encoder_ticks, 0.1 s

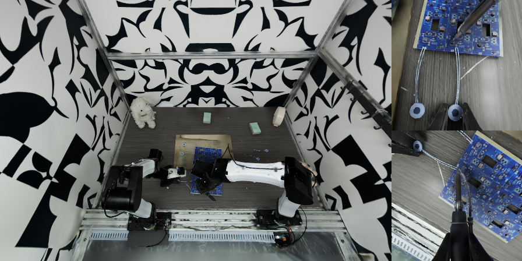R joints 69 102 74 -48 -3 44, 128 53 85, 3 24 -97, 45 -87 -20, 23. L joints -3 87 32 -30 39 85, 194 184 18, -2 -63 -78, -100 2 2, 16. Camera -131 93 900, 60 -2 -80, -3 -100 0
2834,3213,2891,1499,2013,2543,23,2009,3035,2407,1703,2495,3013,16

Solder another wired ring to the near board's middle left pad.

2831,3226,2882,1524,2010,2539,0,2010,3040,2405,1721,2492,3013,13
